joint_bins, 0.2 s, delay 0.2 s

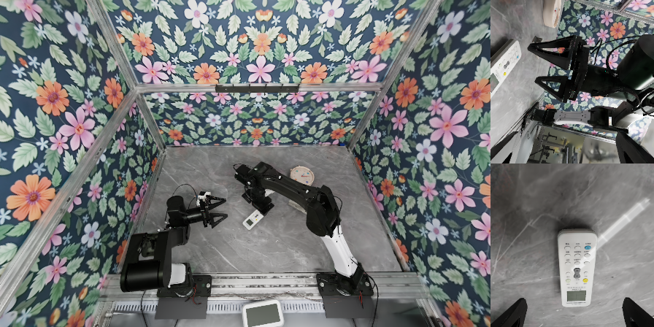R joints 48 130 118 -80 0 95, 290 18 86, -4 -3 -100, -72 -69 5, 89. L joints 5 79 15 52 79 -93, 248 160 161, 26 -96 -6, 26 1 97, 88. Camera -127 73 901, 64 0 -77, -1 -100 0

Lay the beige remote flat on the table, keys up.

128 127 127 130 128 128 242 128 128 128 128 128 128 237
